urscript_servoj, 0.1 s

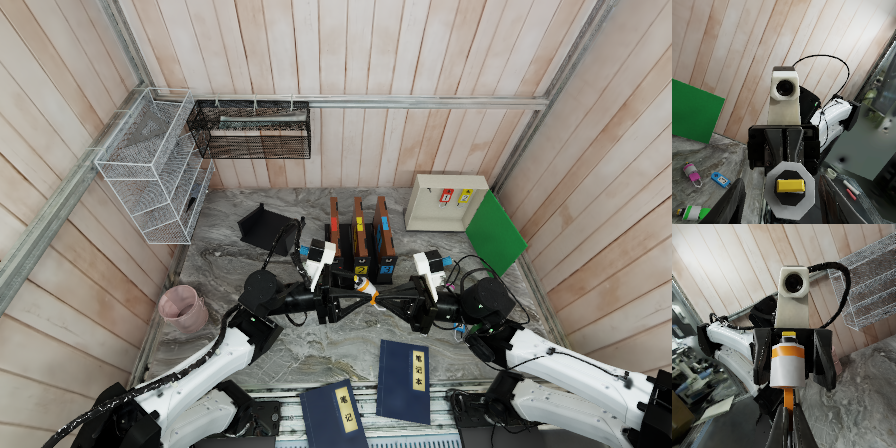R joints 43 56 26 42 -42 33, 155 -15 318, 10 98 15, 90 -2 -44, 5. L joints -36 60 30 45 51 -38, 168 20 332, 3 -99 16, -89 5 45, 52. Camera -106 90 878, 62 -3 -78, -4 -100 1
servoj([0.7418, 0.9836, 0.4534, 0.7314, -0.7302, 0.5787]) # right
rq_move(240) # right
servoj([-0.6303, 1.0492, 0.5158, 0.7916, 0.8863, -0.6680]) # left
rq_move(114) # left

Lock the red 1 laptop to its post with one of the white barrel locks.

rq_move(255) # right
servoj([-0.6312, 1.0508, 0.5255, 0.8039, 0.8843, -0.6741]) # left
rq_move(113) # left
